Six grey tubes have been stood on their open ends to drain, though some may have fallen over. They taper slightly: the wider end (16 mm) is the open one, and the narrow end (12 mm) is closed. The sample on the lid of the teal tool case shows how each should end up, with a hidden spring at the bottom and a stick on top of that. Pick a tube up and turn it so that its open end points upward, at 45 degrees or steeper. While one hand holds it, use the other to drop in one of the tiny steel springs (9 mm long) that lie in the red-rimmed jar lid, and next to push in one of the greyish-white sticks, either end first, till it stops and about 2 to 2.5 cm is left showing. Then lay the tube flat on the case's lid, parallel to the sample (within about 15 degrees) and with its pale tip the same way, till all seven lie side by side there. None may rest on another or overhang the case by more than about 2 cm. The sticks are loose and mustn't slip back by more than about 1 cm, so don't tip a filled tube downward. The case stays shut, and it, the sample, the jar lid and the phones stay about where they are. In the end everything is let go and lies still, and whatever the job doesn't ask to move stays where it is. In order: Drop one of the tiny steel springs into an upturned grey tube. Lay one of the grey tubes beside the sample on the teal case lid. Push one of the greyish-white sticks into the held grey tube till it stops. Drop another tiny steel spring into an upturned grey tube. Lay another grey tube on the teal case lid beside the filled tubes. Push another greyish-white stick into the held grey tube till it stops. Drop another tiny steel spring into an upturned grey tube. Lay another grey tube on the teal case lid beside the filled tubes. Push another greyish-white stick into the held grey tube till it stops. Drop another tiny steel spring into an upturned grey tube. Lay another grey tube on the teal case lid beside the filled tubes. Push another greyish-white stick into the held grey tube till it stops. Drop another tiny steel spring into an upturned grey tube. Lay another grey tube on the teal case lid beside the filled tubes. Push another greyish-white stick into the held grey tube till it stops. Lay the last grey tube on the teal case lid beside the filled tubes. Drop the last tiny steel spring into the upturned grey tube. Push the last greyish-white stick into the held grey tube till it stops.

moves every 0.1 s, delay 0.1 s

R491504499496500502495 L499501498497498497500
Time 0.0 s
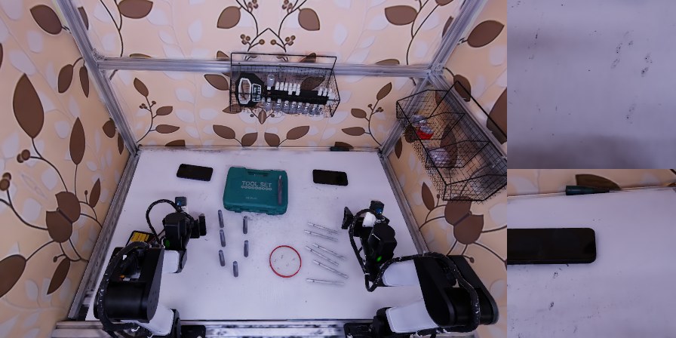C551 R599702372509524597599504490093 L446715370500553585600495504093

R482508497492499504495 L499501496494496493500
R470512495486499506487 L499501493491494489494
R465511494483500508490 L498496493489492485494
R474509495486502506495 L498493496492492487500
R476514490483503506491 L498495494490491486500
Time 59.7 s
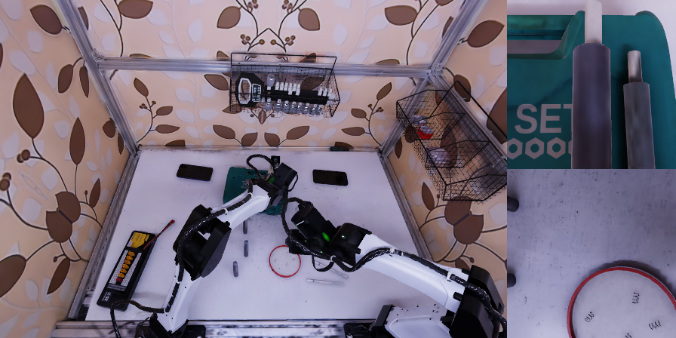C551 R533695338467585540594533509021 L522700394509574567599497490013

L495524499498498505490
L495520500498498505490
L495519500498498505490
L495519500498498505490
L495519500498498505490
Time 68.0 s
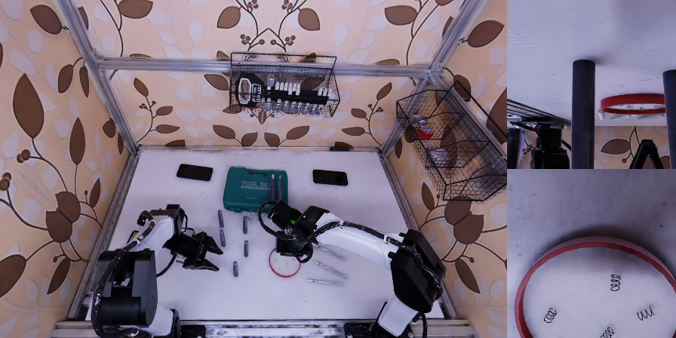C551 R532712336489599510599511497021 L478705325574566489515499599044

hold
hold
hold
hold
hold
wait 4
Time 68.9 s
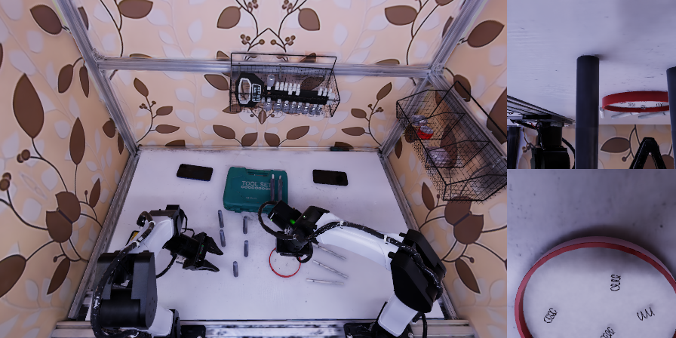C551 R532712336489599510599511497021 L478705324575566489515500599044

R503511508498500498500 L504503499
R505521515495500496500 L507505498
R506521514495500496500 L507505498
R505523507494499495500 L513506498
R503520500495498496500 L517506498503501500500
R500515499496498497500 L515504499503501499500
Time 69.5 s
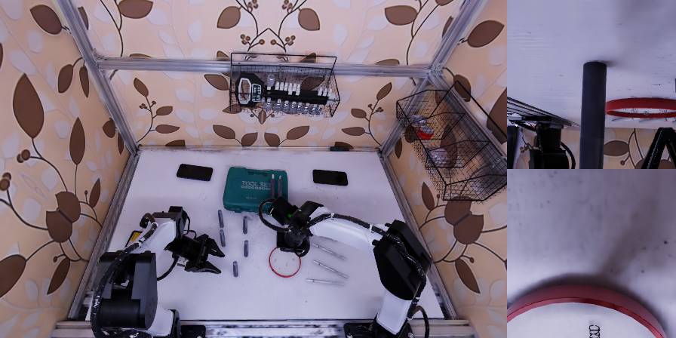C551 R534719341495600505600506494021 L480707323574566487515503599044

R500510498497498498500 L514502502504500499500
R499503498 L515501504504499499500
R498500498 L513500503504499498500
R499501498 L513499502504500498500
R500501497 L512499503503499498500
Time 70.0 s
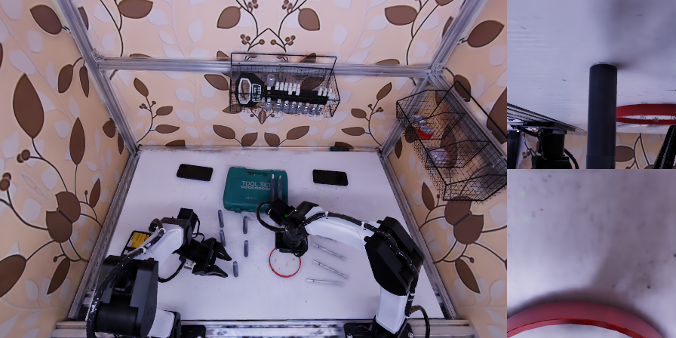C551 R534721341497600503600503494021 L485708321573567487515503599044

R500501498 L513499503503500498500
R500501498 L514499502503500498500
R501501498 L513498502504500498500
L513498502504500498500
L511498503504500498500
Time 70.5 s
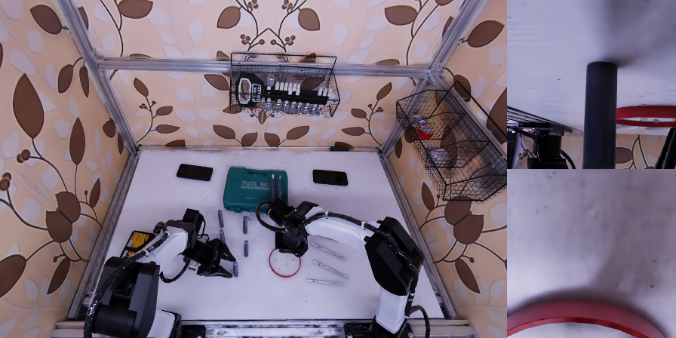C551 R534721340496600502600504496021 L488709321573567487515503599044

L508498504503500498500
L506498503503500498500
L504498503503501498500
L504498502503501498500
L504498502503501498500
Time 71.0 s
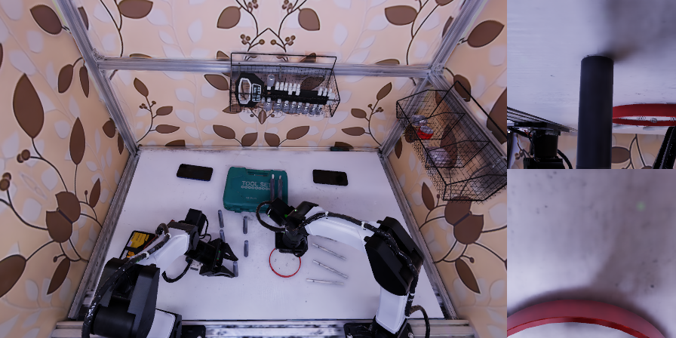C551 R534721340496600502600504496021 L490709321573567488514503599044

L504498501503501498500
L504498501503501498500
L503498500
L502498501
hold
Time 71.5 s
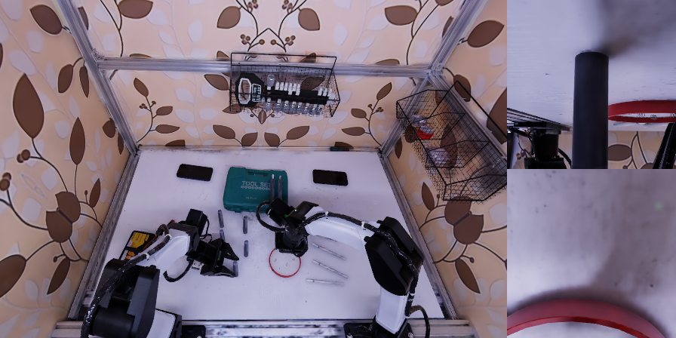C551 R534721340497600502600504496021 L491709322574566489514500599044

hold
R501503499
R501505499499500499500
R501507499499500498500
R501509499498500498500
